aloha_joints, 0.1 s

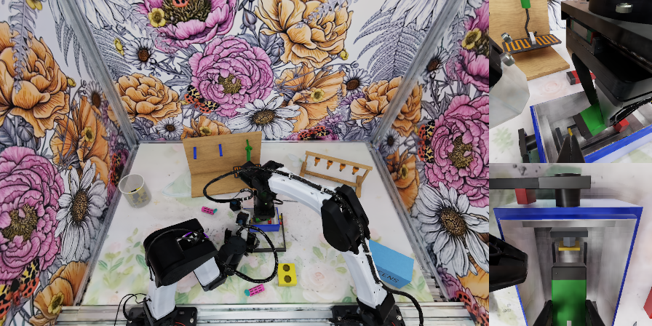R joints 42 129 108 -70 -1 -48, 319 -6 57, 0 0 -100, 100 1 0, 25. L joints -55 108 19 71 -32 -11, 285 48 62, 90 -35 -26, -36 -93 2, 0. Camera -134 67 880, 65 -1 -76, -1 -100 0
[-0.961, 1.890, 0.339, 1.239, -0.558, -0.197, 0.00, 0.737, 2.256, 1.891, -1.216, -0.012, -0.843, 0.27]

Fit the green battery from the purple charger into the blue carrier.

[-0.960, 1.898, 0.334, 1.185, -0.554, -0.205, 0.00, 0.733, 2.256, 1.860, -1.161, -0.019, -0.851, 0.17]
